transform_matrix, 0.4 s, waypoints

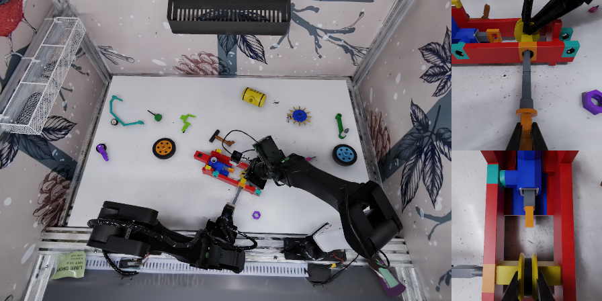R 237 -78 56, 20 47 -86, 93 -38 0, 16. L 98 -17 34, 82 -30 -49, -37 -93 -4, 10. Camera -100 -22 908, 45 3 -89, 4 -100 -1
right matrix: 0.324 0.926 0.195 0.237 0.798 -0.378 0.468 -0.078 0.508 0.004 -0.862 0.056; gripper: 0.016
left matrix: 0.441 -0.366 0.820 0.098 -0.211 -0.930 -0.302 -0.017 0.873 -0.040 -0.487 0.034; gripper: 0.010

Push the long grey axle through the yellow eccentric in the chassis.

right matrix: 0.329 0.927 0.178 0.234 0.804 -0.374 0.463 -0.079 0.496 -0.009 -0.868 0.053; gripper: 0.000
left matrix: 0.441 -0.367 0.819 0.105 -0.206 -0.930 -0.306 -0.019 0.874 -0.034 -0.485 0.034; gripper: 0.000
